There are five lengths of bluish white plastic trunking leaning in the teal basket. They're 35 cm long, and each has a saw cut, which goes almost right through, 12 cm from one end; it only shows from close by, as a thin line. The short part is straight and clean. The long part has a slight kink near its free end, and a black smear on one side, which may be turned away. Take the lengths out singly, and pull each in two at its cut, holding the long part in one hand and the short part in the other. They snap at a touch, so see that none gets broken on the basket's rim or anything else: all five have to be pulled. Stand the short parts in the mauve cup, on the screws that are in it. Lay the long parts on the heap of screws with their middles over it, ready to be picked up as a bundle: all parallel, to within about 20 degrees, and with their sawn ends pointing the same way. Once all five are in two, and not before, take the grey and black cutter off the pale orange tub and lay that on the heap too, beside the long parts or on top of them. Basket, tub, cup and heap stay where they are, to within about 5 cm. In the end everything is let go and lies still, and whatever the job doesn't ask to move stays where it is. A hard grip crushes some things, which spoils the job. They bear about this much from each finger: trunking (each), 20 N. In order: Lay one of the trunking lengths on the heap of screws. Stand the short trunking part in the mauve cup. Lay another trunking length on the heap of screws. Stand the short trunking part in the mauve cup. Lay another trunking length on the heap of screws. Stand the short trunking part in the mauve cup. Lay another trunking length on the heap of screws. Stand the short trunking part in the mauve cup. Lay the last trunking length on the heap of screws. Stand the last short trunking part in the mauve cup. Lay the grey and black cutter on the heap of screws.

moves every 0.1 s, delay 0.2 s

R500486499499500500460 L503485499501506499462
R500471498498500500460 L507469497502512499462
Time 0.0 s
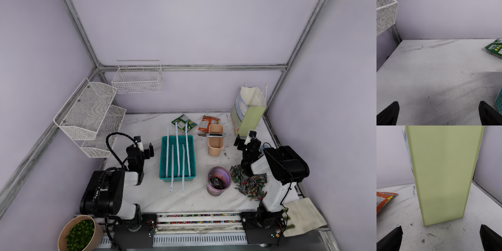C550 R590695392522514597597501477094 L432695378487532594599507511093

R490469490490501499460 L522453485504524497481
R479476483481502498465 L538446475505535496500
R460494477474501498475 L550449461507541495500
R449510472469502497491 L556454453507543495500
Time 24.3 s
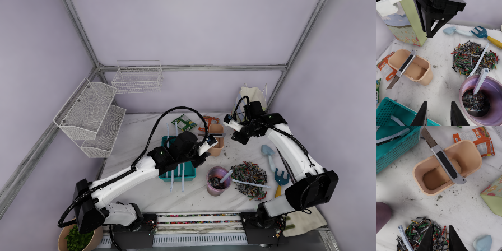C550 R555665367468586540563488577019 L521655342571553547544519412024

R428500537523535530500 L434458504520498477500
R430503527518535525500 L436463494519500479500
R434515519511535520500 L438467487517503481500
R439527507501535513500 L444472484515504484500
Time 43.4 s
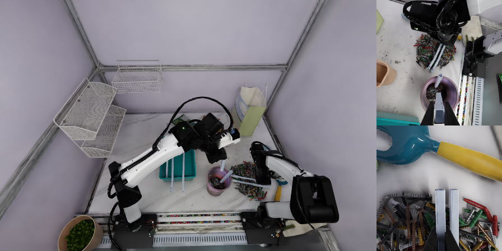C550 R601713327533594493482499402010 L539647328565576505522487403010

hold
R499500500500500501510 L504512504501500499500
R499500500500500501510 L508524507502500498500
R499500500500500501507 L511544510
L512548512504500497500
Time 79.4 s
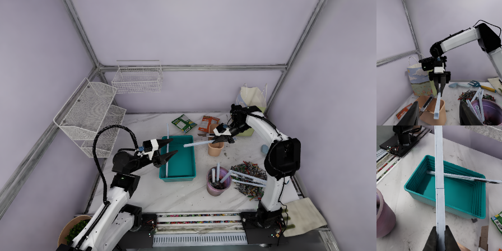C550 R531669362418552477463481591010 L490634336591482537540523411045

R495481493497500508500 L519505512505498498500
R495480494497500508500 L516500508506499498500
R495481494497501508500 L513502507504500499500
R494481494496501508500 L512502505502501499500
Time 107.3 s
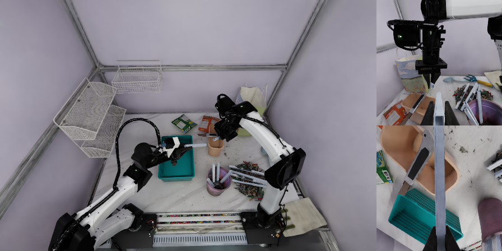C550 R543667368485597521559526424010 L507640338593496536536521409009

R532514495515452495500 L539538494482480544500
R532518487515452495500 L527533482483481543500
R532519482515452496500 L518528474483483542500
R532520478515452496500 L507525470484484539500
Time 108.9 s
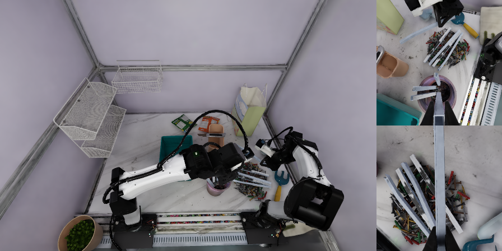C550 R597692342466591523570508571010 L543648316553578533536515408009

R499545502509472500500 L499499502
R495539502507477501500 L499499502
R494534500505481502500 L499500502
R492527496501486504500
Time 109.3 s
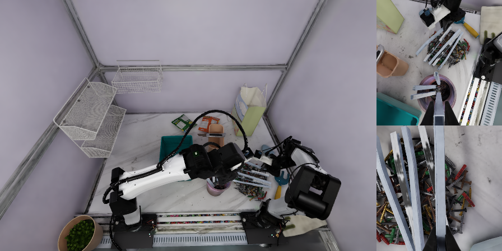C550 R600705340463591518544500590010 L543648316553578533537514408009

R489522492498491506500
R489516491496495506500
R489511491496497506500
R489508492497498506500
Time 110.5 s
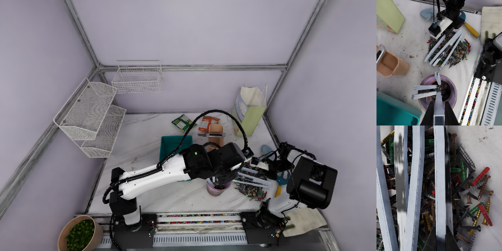C550 R598715339458590513530500595010 L543648317552578534537515408009

hold
hold
hold
hold
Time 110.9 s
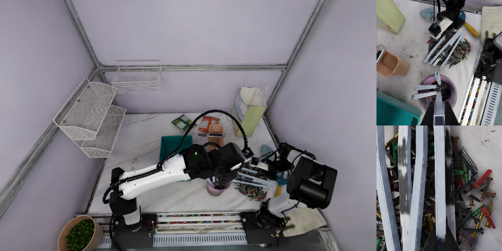C550 R597715339457589512530502595010 L543648317552578534537515408009

hold
hold
R500499501500500500509 L505510500501500497500
R500499500500500500509 L509520500502499494500
R501500500500500500506 L512535499502499492500
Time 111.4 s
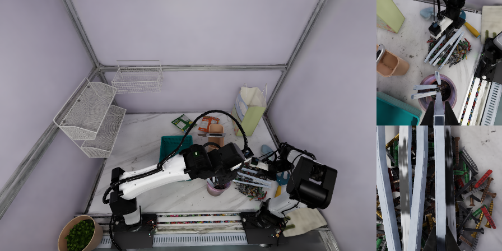C550 R597715338457589512530502595011 L543649317552578534537515408009

R501500501 L517536500503499488500
R500492500 L516533498503500488500
R499484500 L514530497502500489500
R498470497499499501500 L511521498502500491500
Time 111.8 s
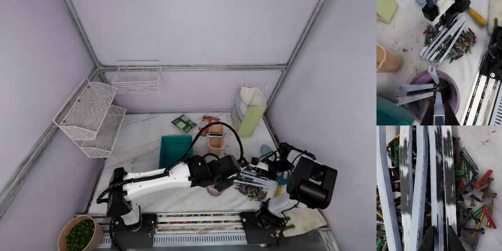C550 R597714338457589512530502595017 L542668316550580534537516409009

R498459496497498502500 L508516498502500492500
R488443500496495507500 L505510498501500495500
R476432502494491511500 L502508497501500497500
R463442528496494509500 L502500497501500497500
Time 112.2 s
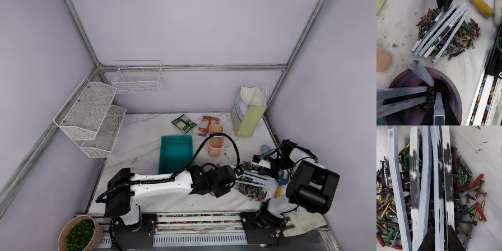C550 R597706338456589511530502595017 L543682315550580534537515408009

R454458551499498507500 L500500497
R447476560497500506500 L500499497
R448483563497501505500 L500499498
R448483564498501504500 L499500497
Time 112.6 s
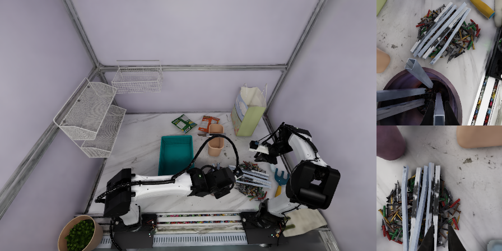C550 R586687349451587508519502598017 L543683315552578535538516409010

R448482564499500503500 L499500497
R447483562498499503500 L499500498
R447484558496499503500 L500500498
R453490548496498504500 L500500498
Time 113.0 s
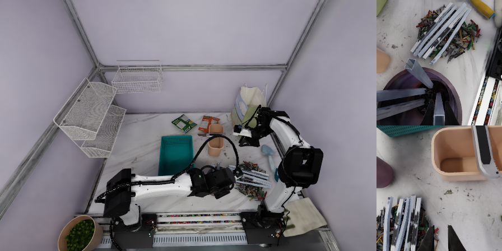C550 R569681369448585505514503599017 L543683315552578535538516409010

R458495540497497504500 L499500498
R469506526499496504500
R475514519501494504500
R485514510500496503500
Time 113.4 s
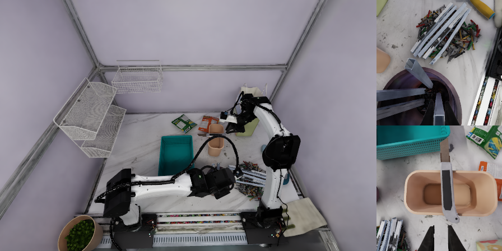C550 R553677386445584503509502600017 L543683315552578535538516409010

R491510510502497502500
R494506511503498502500
R495504510503498502500
R495504510503498502500
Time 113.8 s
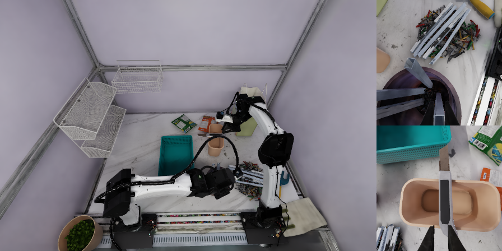C550 R550679387444583500506505600017 L543683315552578535538516409010

R495504510503499501500
R496504509
R497503506
R498502503
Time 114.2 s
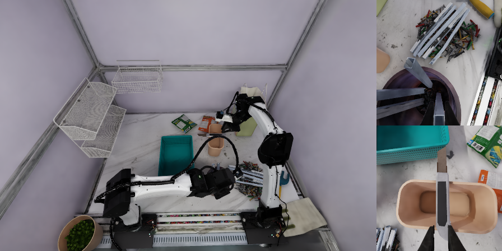C550 R549680388443582500505503600017 L543683315552578535538515409010

hold
hold
hold
hold
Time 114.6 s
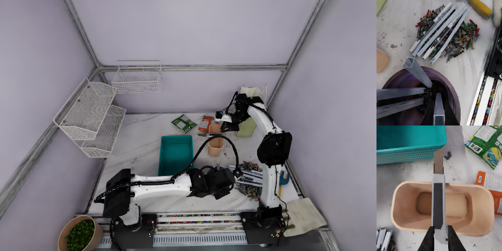C550 R548680390443582502505502600017 L543683315552578535538515409010

hold
R498504499500499500537 L500500500500500500515
R495508499500499500537 L500500500500500500515
R491515501501499500520 L501499501500500500509
R487520502502499501500 L501499501
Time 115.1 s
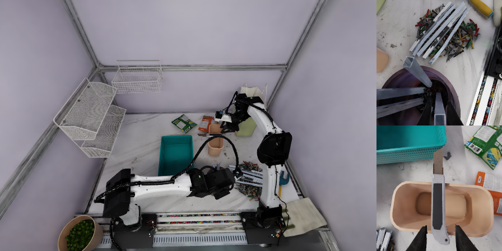C550 R548680390443582502505501600044 L543683314552578534538515409019

R486520503 L499487500501500497500
R486517504 L496475498503500495500
R488513503502502501500 L491462495504501492500
R490510502 L487453493505501490500
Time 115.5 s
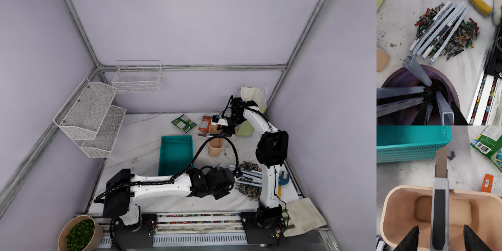C550 R544688389443582500502502600054 L542682314552578534537515409024

R493507499500502500500 L488459494505501491500
R495504497499501500500 L490471496504500493500
R498501497 L494489499503500498500
R500500497 L497500501
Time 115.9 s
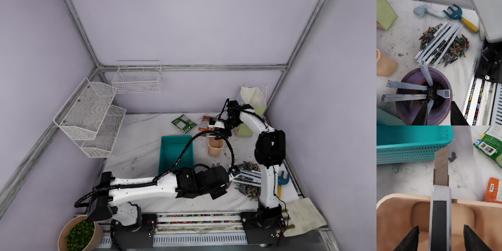C550 R540693389442582500502501600054 L539667311562570535537513408024

R502500497 L499504503502499502500
R502500497 L499503503
R502500497 L500502503
R501500497 L500502503
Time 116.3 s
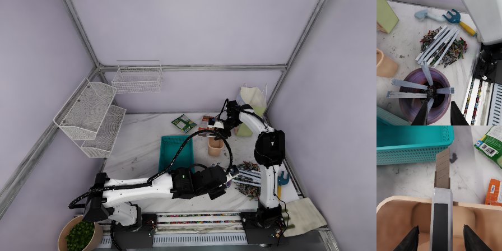C550 R540693389442582500502502600054 L538665310563569535537513408024

R501500498 L500502503
R501498499 L501502502
R501497500 L501502501
R501496500 L501502501
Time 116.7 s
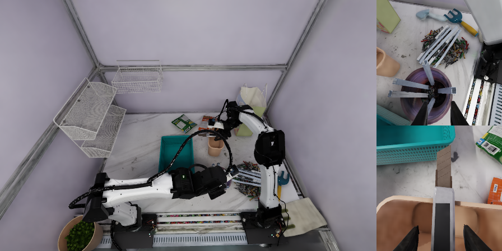C550 R540694389442582499502503600054 L538665311563569537538514409024

R501496500 L502502500
R501496500 L502502500
R501496500 L502502500
R501496501
R501497501
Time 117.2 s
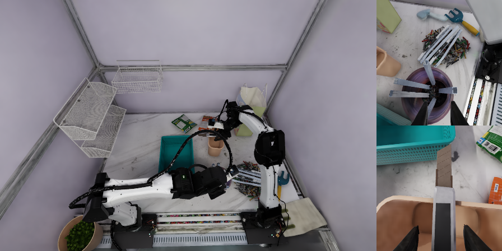C550 R540694389442582499503503600054 L538666311562569537538515409024

hold
hold
hold
R500499500501500499467
R500499500500500499467
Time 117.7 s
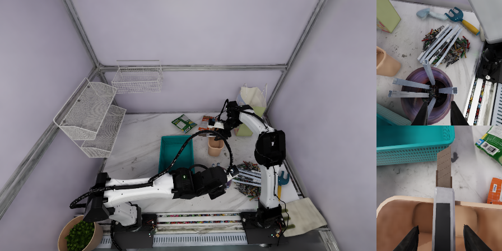C550 R540693389442582499503503600054 L538666311562569537538515409024

R501499501500500500482
R501500500500500499494
R500500500500500499494
R500500500500500500494
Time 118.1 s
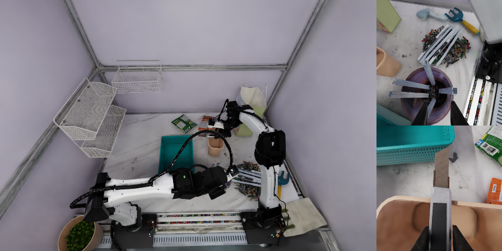C550 R540693389442582499503502600028 L538666311562569537538515409024

R501500501500500500504
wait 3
R500492499
R500484498
R511462499502508500500
R521444499503516500500
R535443494503528501500
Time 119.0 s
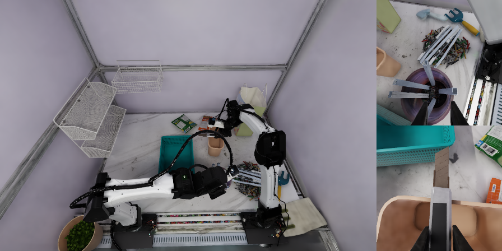C550 R540690388443582499503503600028 L538666311562569537538515409024

R546449493503537501500
R547476482502538502500
R541501479503536502500
R537521469502534502500
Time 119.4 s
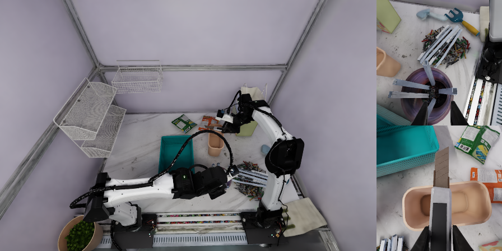C550 R551673384444581517528499596028 L538666311562569537538515409024

R537525465503534501500
R540524460503535501500
R542522457504536500500
R543525454503535500500
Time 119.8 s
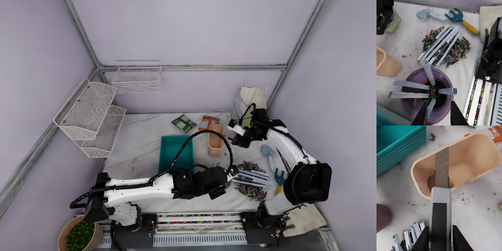C550 R563679367453583531558503581028 L538666311562569537538515409024

R543529450501535500500
R540534457501534500500
R536537463502533500500
R529540480503529500500
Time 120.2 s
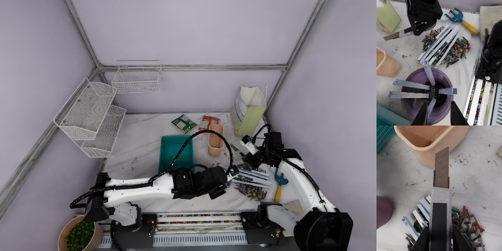C550 R576687346467583545582502557028 L538666311562569537538515409024

R525540493505526499500
R519537504505522499500
R516533507505520499500
R510527507504514499500
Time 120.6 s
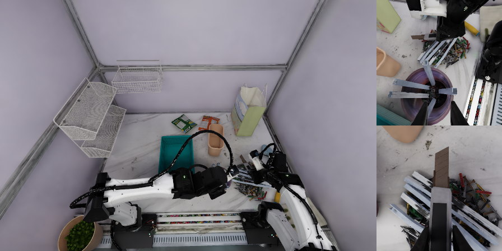C550 R583700335480583552595502532028 L538666311562569537538515409024

R504522506503508498500
R502511508504504498500
R503505510504503498500
R505501511505503499500
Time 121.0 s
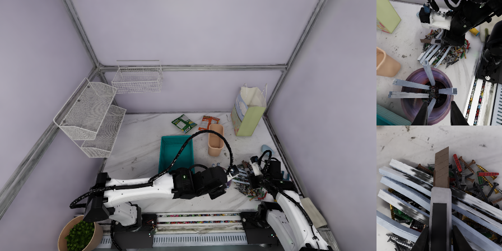C550 R585711332487584552598503521028 L538666311562569537538515409024

R504501510504502499500
R503501508504502499500
R502502507503501499500
R503501506503501499500
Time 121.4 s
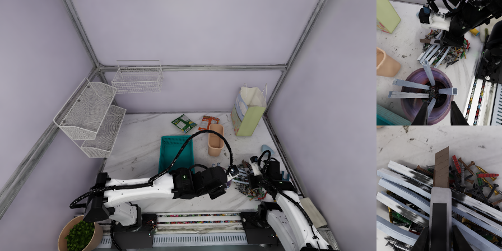C550 R585711333488584553598502520028 L538666311562569537538515409024

R502500505
R502499504
R501499502
hold
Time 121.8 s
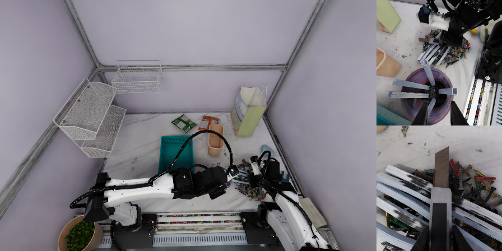C550 R585711335488582556598501519028 L538666311562569537538515409024

hold
hold
R500501499499500500516
R500501499499500500516
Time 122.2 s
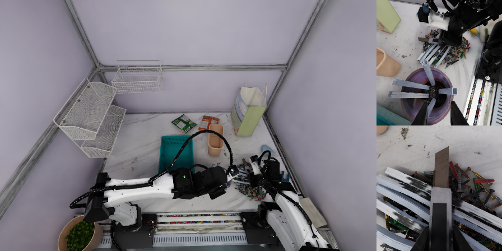C550 R585711335489582557598501519028 L538666311562569537538515409024

R500501499499500500512
hold
hold
hold
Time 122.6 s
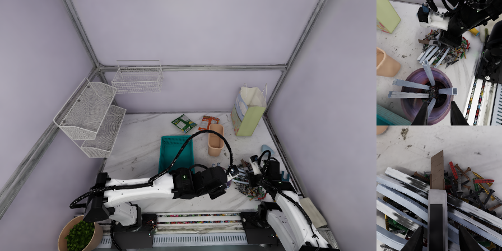C550 R585711335489582557598501519043 L538666311562569537538515409024

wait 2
R500493498
R500485496498500500500
R501471489491500499500
R501459484485501498500
R501452485483501497500
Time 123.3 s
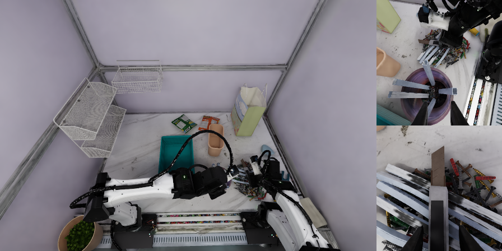C550 R585709334489583554598501519043 L538666311562569537538515409024

R501456483480501497500
R499465491486500498500
R498469500493500499500
R498483499496500500500
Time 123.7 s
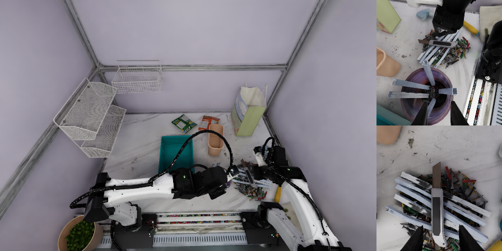C550 R586692335491589545598500518043 L538666311562569537538515409024

R498491497
R499497495
R498499496
R498498498
